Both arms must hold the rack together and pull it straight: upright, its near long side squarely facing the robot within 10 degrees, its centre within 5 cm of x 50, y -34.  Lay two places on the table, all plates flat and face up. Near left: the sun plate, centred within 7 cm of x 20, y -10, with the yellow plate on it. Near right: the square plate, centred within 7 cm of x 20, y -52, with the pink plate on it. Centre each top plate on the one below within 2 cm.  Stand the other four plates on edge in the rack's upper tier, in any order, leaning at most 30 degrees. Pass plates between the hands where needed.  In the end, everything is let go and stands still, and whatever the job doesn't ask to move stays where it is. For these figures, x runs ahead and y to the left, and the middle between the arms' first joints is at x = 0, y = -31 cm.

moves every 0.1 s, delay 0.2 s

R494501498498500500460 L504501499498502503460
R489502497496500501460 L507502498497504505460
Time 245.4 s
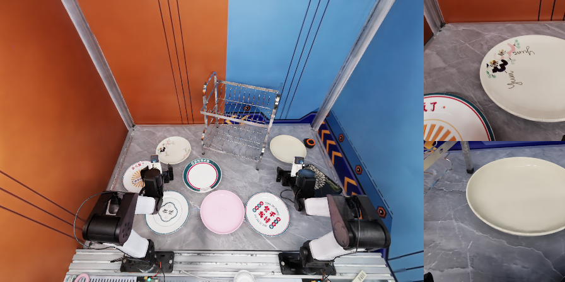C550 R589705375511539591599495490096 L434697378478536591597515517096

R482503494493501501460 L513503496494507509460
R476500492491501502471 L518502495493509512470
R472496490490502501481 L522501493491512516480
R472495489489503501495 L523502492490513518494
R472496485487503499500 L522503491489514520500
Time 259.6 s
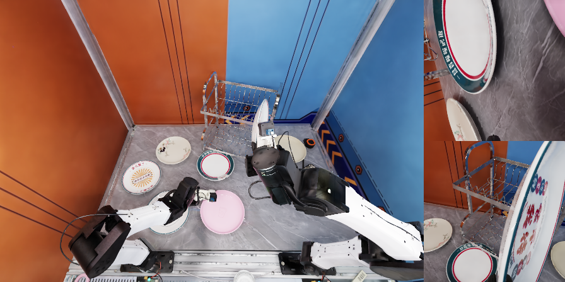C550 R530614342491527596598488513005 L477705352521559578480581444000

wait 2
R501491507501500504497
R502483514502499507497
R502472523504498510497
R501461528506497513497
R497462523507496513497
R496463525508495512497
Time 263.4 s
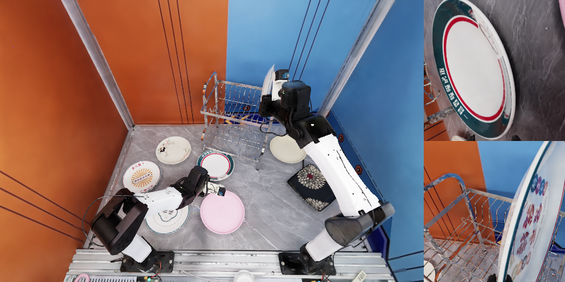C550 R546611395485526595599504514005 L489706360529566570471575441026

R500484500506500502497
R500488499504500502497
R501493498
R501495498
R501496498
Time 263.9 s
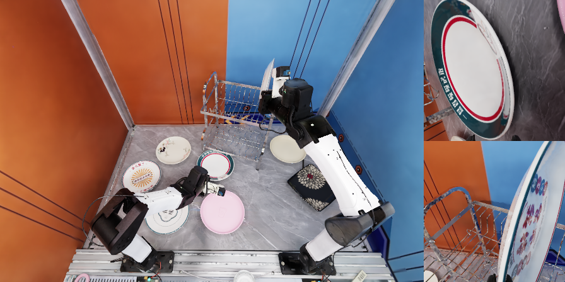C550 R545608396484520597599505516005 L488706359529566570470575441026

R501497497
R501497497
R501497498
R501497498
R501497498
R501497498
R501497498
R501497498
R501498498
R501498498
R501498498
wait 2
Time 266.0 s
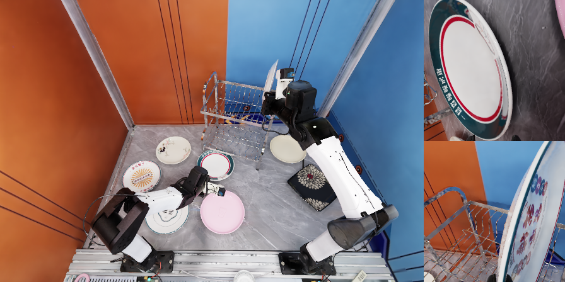C550 R549612397485521597599506514005 L488710360527567569470574440026

R495528508498498503497 L509512520504501497500
R496525506499499503497 L512506521506501496500
R497520505 L513499520506502496500
R498517503 L511498517505501497500
R498509503502499501524 L508497513504501497500
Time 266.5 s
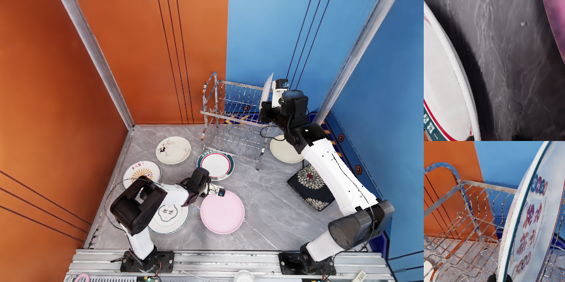C550 R548624398483528595598509515005 L489720365526568568469573439026

R499504502503499501524 L506498509503501498500
R499508502500499500517 L504498506
R498527503494500498500 L503498504
R498543501488500496500 L503498503501501499474
R499550496485500495500 L503498502501501499474
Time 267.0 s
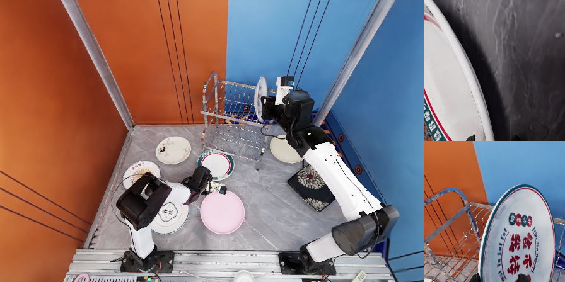C550 R549613398482512598598512516027 L491720368528566570470575441026

R501547489485499495500 L503498503501501499490
R503539482486499495500 L498506496497500502500
R505533473487499495500 L497508495497500502500
R506533467486500495500 L497508495497500502500
R502551466484503495523 L496506491497500502496
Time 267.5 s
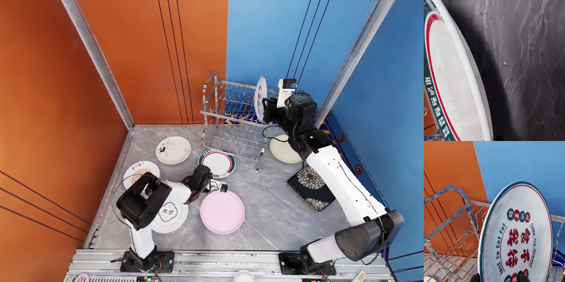C550 R550613393482513598598512516027 L492718370530563572472578444004

R497567468483506494523 L495504486
R494570482482505494512 L494504487
R497566492483506494500 L494504485
R499567497484509494500 L492502479
R498577494485511494500 L490501472498500501496
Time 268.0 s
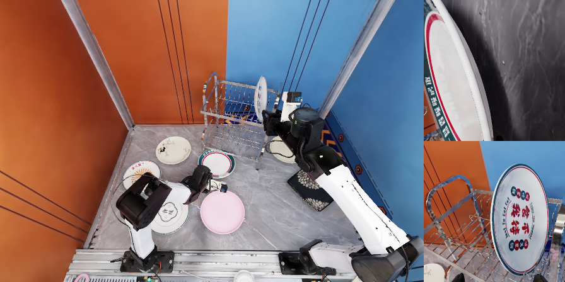C550 R549617380484515598598511514050 L492718369530563572472578444004

R495579492486512494500 L488500469
R498577496488513494500 L489495469499499500496
R501573499490515494500 L490490469501499500496
R504571500491516493500 L491485470
R504572500492516493500 L493476476503499498496
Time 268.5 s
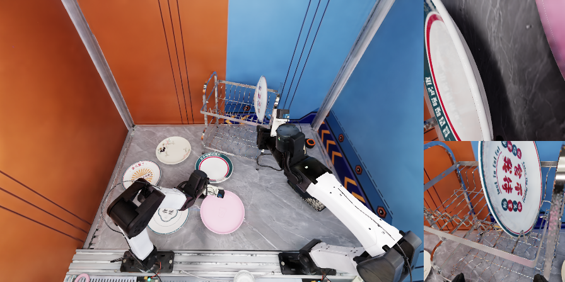C550 R547635377494523597600509504050 L488717362530564571471577443004

R505576502492516492500 L495466483506498496496
R505579502491516491500 L498458489508498495497
R507581501491516491500 L502461497509498493497
R508578498492516491500 L506464506511497492497
R509577496493516491500 L509467512512497491497
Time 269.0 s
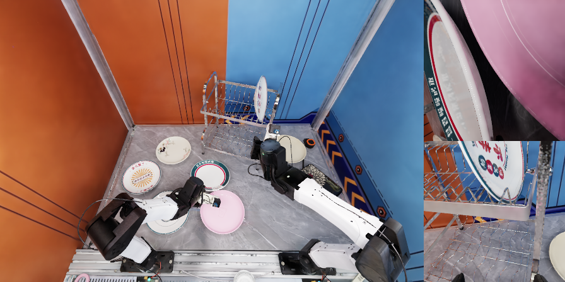C550 R547651377510524597599506488050 L483714350528568567466573440004

R510575494493515491500 L510467513513497491497
R511570493494513491500 L510467513513497491497
R512564491494512491500 L510467513513497491497
R512557491494510491500 L510468514512497491497
R510548491493508491500 L509471515511498491497
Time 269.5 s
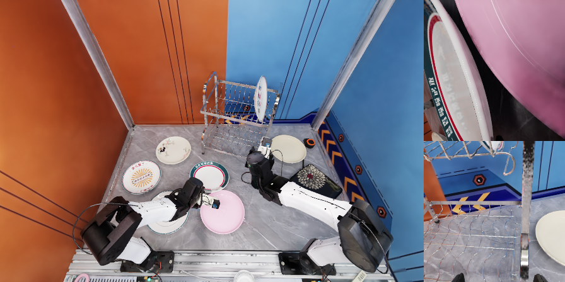C550 R548669378525523594596503473050 L482713349527569567466572440004

R510546490492507491500 L509477513510498492497
R510546489492506491500 L509481512508499494497
R510550488491505490500 L507485510507500495497
R510551487490505489500 L506488507505501496497
R510549488490504489500 L505491505504501497497
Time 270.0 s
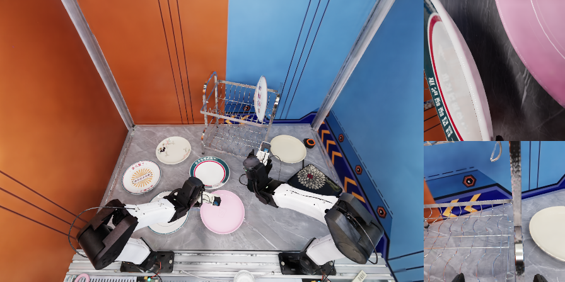C550 R549675377532520593594505466050 L484708351529563573471578444004

R510547488490504489500 L503494503
R510547488489504489500 L502497502
R510546488489504489500
R509544487489503489500
R509542488489503489500
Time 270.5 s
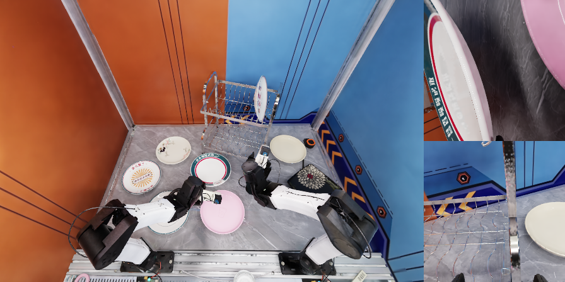C550 R550678377535519592593505464050 L485706352531559575473581447004

R510541488489502489500
R509540488488502489500
R509540488488502489500
R509540488488502488500
R509537489489502489500
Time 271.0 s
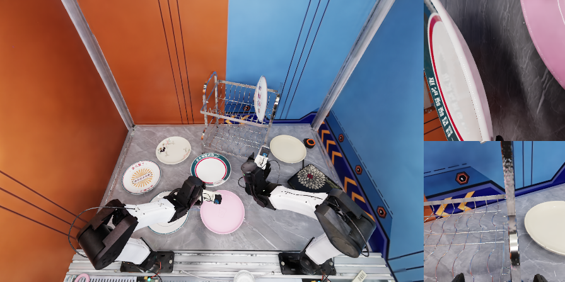C550 R550679377535519592593505463050 L485706352531559575473581447004

R508526492491501491500
R505513495494501494500
R503505497497501497500
R502502499
R500500500
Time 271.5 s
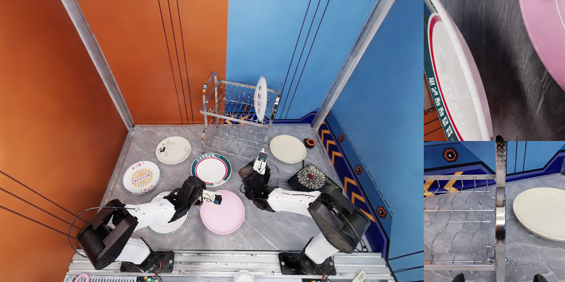C550 R552688374539524589592494462050 L485706352531559574473581447004

hold
hold
R499498501
R499498501
R499498501
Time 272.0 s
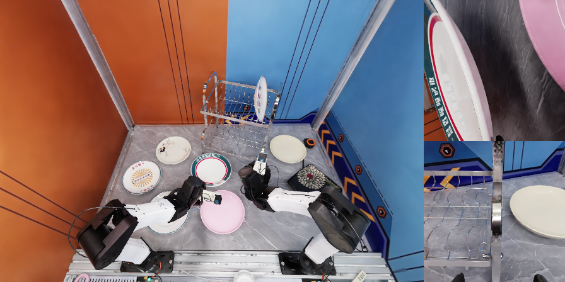C550 R553689373540525588592492461050 L485706352531559574473581447004

R499498501
R499498501
R499498501
R499498501 L501491496499499496497
R499498501 L503481492499499493497
R499498501 L504466487500497487497
R499498501 L507455484500496482497
R499498501 L508448484499496478497
R499498501 L508445486498496476497
R499498501 L506446489497495475497
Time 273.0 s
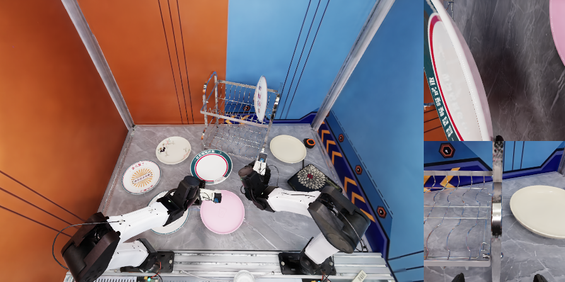C550 R553689373540525588592492461050 L487692349539551577487586450004

L507447490496496475497
L507447491496497474497
L507445492496498474497
L508442493496499473497
L508440494496500473497
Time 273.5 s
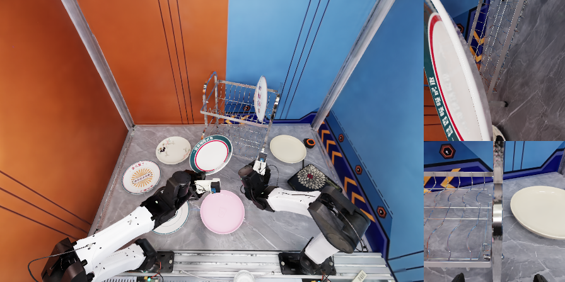C550 R552689373539525588592492461050 L489670346547538580515586451004

L508439496495501472497
L508439498494502472497
L509441500493503473497
L509442503492503473497
L511447506489504474497
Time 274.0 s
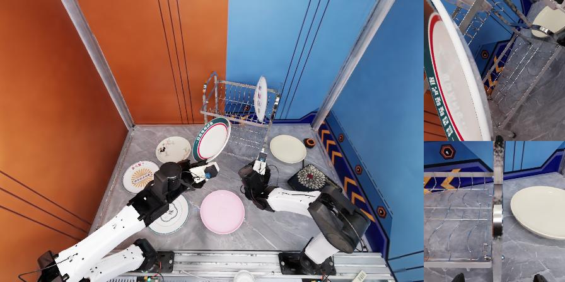C550 R552689374539525589592493461050 L493642345558521579545573448004

L514453509487506475497
L517460512485508477497
L518463514484509477497
L520465516483510478497
L521465517483511478497
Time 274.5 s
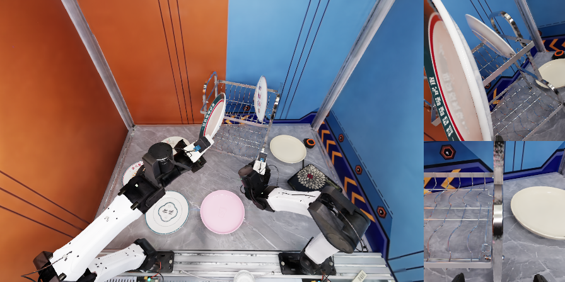C550 R552689374539525589592493461050 L496621348565512575561551440004

L523464521483511479497
L524465525483512480497
L524471530484511483497
L523478532486511486497
L518488526489509490497
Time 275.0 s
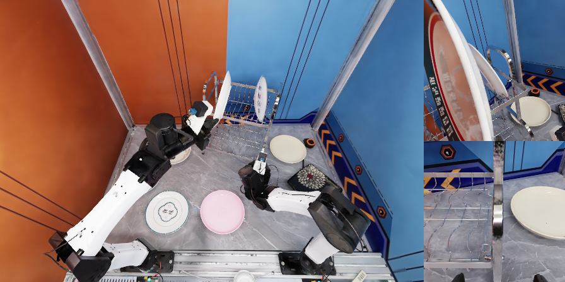C550 R552689374539525589592493461050 L503602359575507566564518426004

L517494528491507494497
L517497532494506496497
L517496533496505497497
L516501537498503498497
L515505539
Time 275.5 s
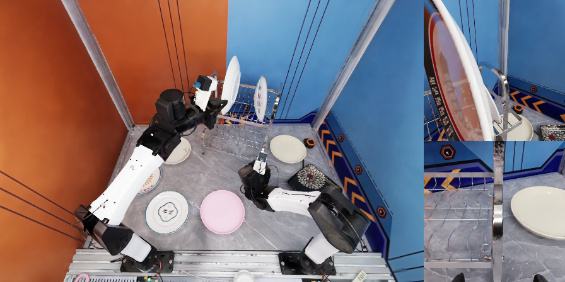C550 R552689374539525589592493461050 L510596372579506561561503421004

L513505537
L512510537499502501497
L511513533
L510514529
L509514525499502501497
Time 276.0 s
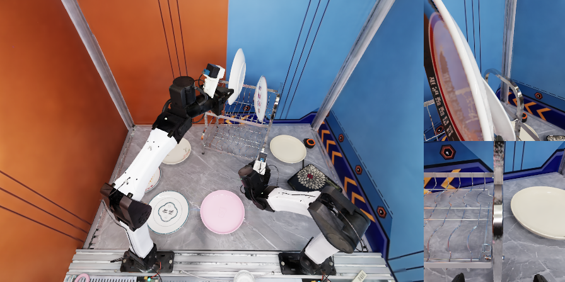C550 R552689374539525589592493461050 L516598387580507560560501420004

L507513520
L505510516
L504508513500501501497
L503506511
L502506511
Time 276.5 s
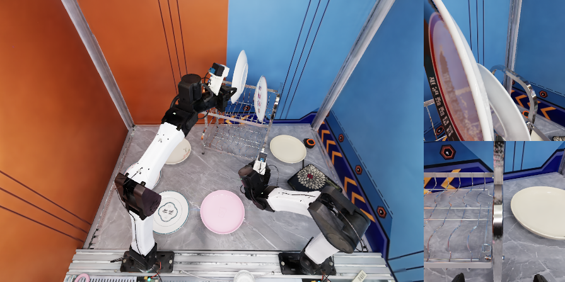C550 R552689374539525589592493461050 L519603394580509560560500420004

L502507511
L503508512
L503508512
L501506509
L500503506
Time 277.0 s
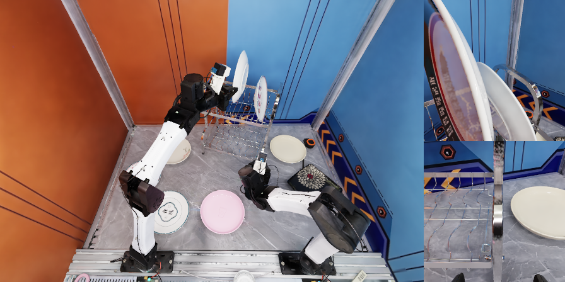C550 R552689374539525589592493461050 L520604396580510560560500420004

L499500504
L500499504
L500499504
L500499504
L500500503
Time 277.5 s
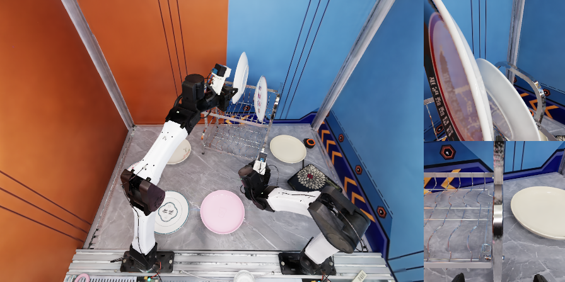C550 R552689374539525589592493461050 L520606398580510559560499420004

hold
L501498500
L501497500
hold
hold
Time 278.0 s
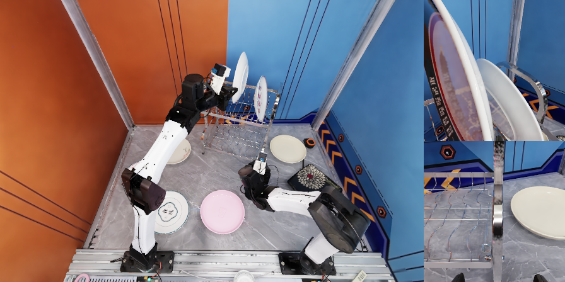C550 R552689374539525589592493461050 L520606398580510559559500419004

hold
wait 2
L501512506498500500497
L501523511496500501497
L502532513495500501497
L502542514494500502497
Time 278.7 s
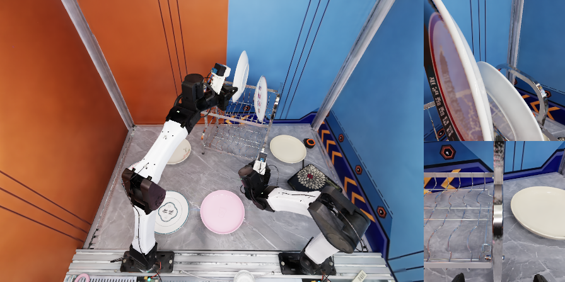C550 R552689374539525589592493461050 L520606399580508559559501419004

L503547512492500502497
L503545509491500502497
L502536505492500502497
L501529503494500501497
L500524501496500500497
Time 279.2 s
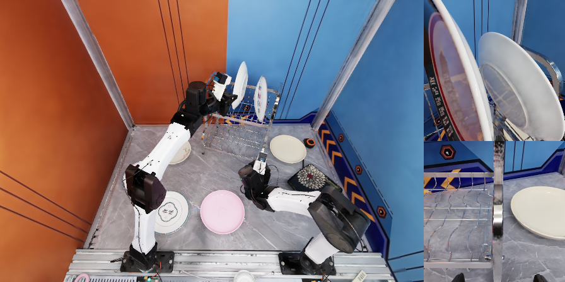C550 R552689374539525589592493461050 L522619403580515558559498419004

L500522501497500500497
L499515499497500499524
L498505497498500499524
L498505497497500499517
L497518496491499502500
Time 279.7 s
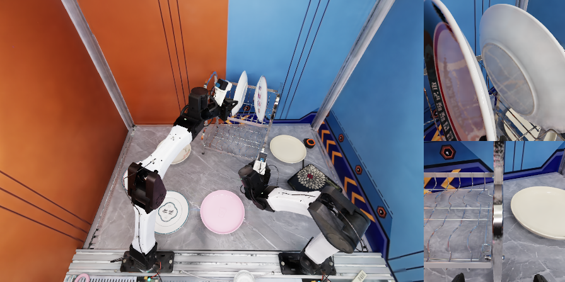C550 R552689374539525589592493461050 L522622404581511558558500419026

L496523497489499503500
L496527497487498504500
L492529495486498505500
L488529493486498505500
L484525490488499504500
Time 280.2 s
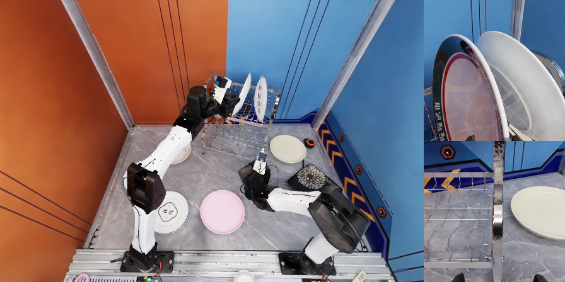C550 R552689374539525589592493461050 L522620403581508558558501418027

L481520488490499503500
L475516482491499503500
L470512477492500503500
L467517474493499502523
L467522475493497503523
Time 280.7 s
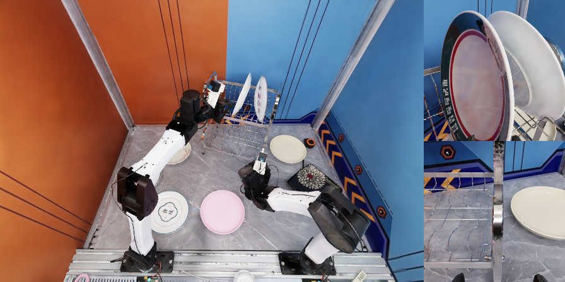C550 R552689374539525589592493461050 L513623398579514560561498421027

L479525482493498503513
L483534489493496503500
L482544493493494504500
L482548495492493504500
L481547501493491504500
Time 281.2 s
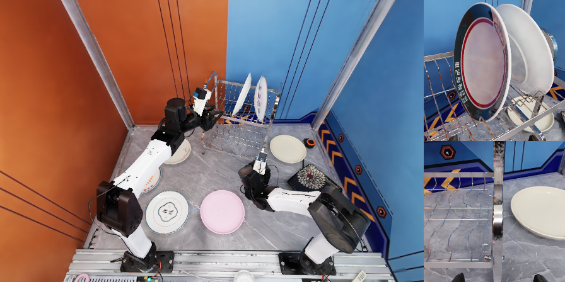C550 R552689374539525589592493461050 L503625391577514563564497423050

L481546504495489504500
L480550505495488504500
L485541505495490504500
L486540507496490504500
L485541508497489504500
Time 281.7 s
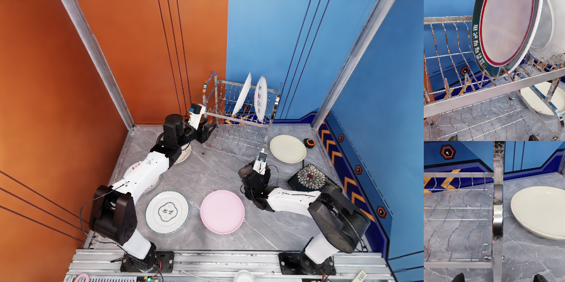C550 R552689374539525589592493461050 L496643390567520571573496432050

L482551508496488504500
L486544507495490504500
L485544508495489504500
L485548510495489504500
L483561510493487505500
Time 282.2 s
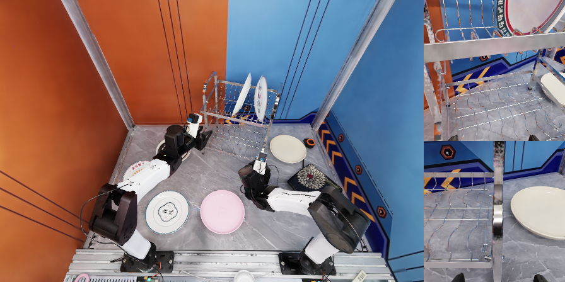C550 R552689374539525589592493461050 L492652392558520579580498441050

L487557509492490505500
L486559508492489505500
L485556507493489505500
L485557506493489505500
L487556505492490505500
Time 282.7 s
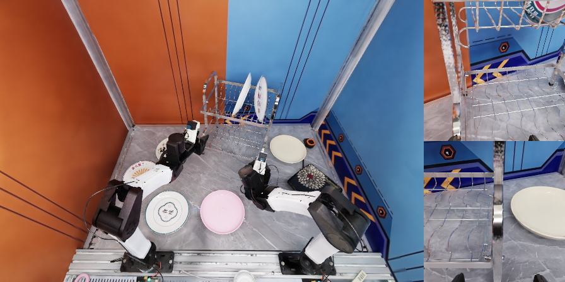C550 R552689374539525589592493461050 L487664394548521585587501451050

L491545504493493504500
L492540502493494504500
L493538501493495503500
L493542500492495504500
L494544499491496504500
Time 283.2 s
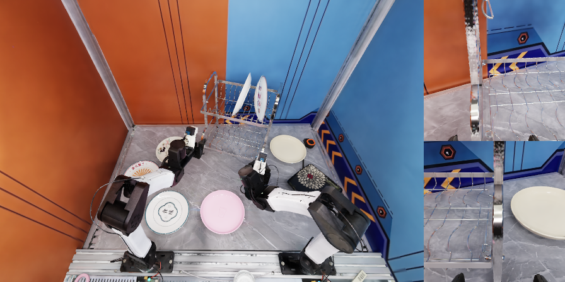C550 R552689374539525589592493461050 L484671396540521589591502459050

L495543499490496504500
L495541499491497504500
L495541499491497504500
L496543498490497504500
L496540498490497504500
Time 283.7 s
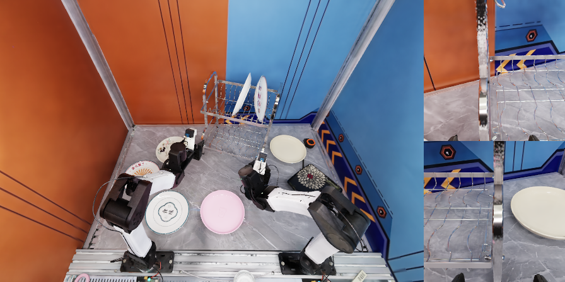C550 R552689374539525589592493461050 L483674396536521591593503463050

L497537498490498504500
L499534498491499503500
L499535497490499503500
L499535497490499503500
L499536497490499504500
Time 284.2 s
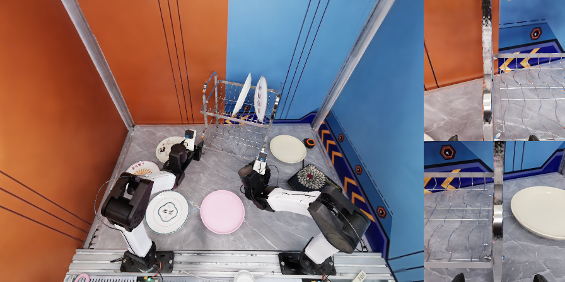C550 R552689374539525589592493461050 L482676397534521592593503464050

L500532497491499503500
L500523497493500502500
L500512498496500501500
L500504499
L501502499
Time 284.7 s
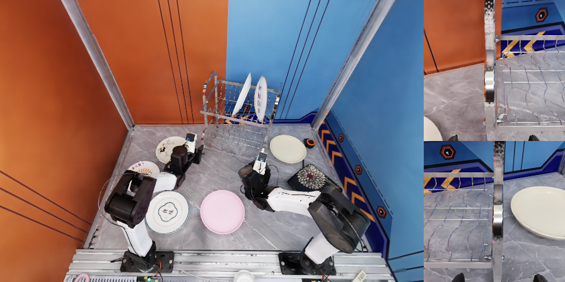C550 R552689374539525589592493461050 L481684396532529590594504465050

hold
hold
hold
R504504511 L504503511
R508507522 L506506523
R510509532 L509506534
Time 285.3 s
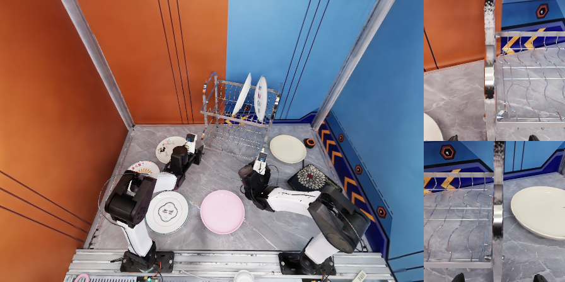C550 R552689374539525589592493461050 L481685396532530590594504465050

R511507537 L511498539
R505503534502497502500 L510492535504500499500
R502501530503496502500 L509492531503500499500
R500499524503496502500 L506493524
R500498519502497502500 L505494520
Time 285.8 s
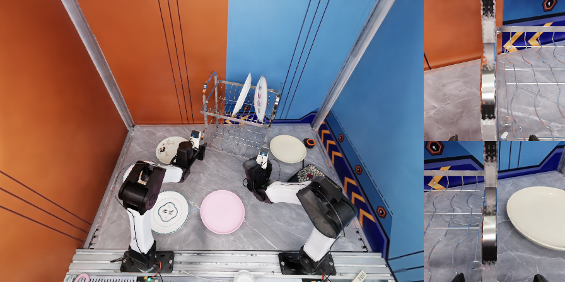C550 R558694384542526587591491459050 L485690407532532589594504465050

R499497514502497502500 L503493514
R499496511502498502500 L502492511
R499498507502498501460 L501491509503500499460
R499498506501498501460 L501490508503500499460
R499498505501499501470 L500489507503500499469
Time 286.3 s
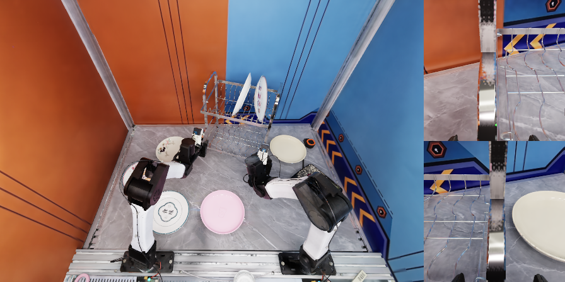C550 R558694389540525588592491461031 L487692411532532589594504465032

R500498504501499501489 L502488507503501499489
R500498504501499500489 L502488507503501499489
R500498504501499500489 L502488507503501499489
R500497502 L501488503503500499490
R499496501501498500490 L499487500504499499490
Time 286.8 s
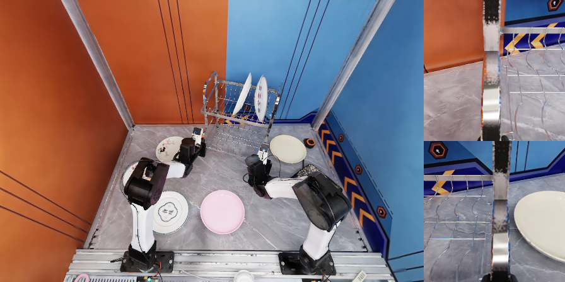C550 R558694389539525588592493461012 L487692412532533589594503465012

R499495499501497500490 L498486495504498499490
R499494497501495500490 L498486490504497499490
R500494495501494500490 L497486484504495499490
R500495493501492500490 L494487478503493499490
R500495490501491500490 L493487472503491499490
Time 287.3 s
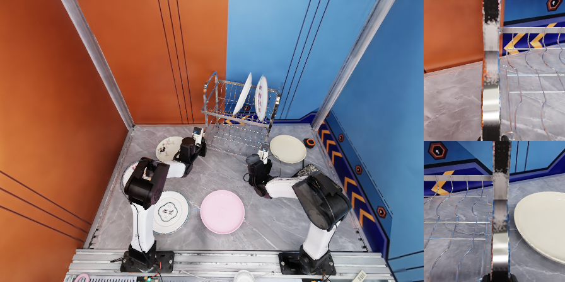C550 R559694390538525589592493462012 L487692412532533589594503466012

R500495488501491500490 L493487469503491499490
R499495487500491500490 L493487468503491499490
R499495487501491500490 L493487468503491499490
R499495488501490500490 L493487467503490499490
R499495488501490500490 L493487467504490500490
